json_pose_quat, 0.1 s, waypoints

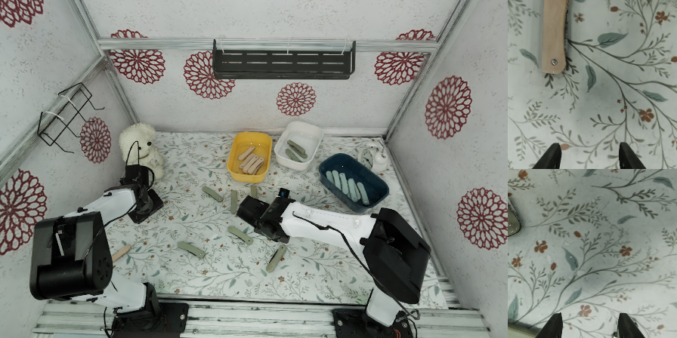R 250 -45 71, 43 -11 -89, -32 -95 -3, 46. L 316 394 46, 34 24 -91, 69 -72 7, 45. Camera -102 6 792, 63 3 -77, 3 -100 -1
{"right": {"position": [0.250, -0.045, 0.071], "rotation": [0.020, 0.960, -0.160, 0.229], "gripper": 0.046}, "left": {"position": [0.316, 0.394, 0.046], "rotation": [0.046, -0.903, -0.374, -0.205], "gripper": 0.045}}

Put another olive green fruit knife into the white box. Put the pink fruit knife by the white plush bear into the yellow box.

{"right": {"position": [0.220, -0.056, 0.060], "rotation": [0.051, 0.953, -0.189, 0.233]}, "left": {"position": [0.332, 0.423, 0.056], "rotation": [0.048, -0.902, -0.357, -0.238], "gripper": 0.046}}
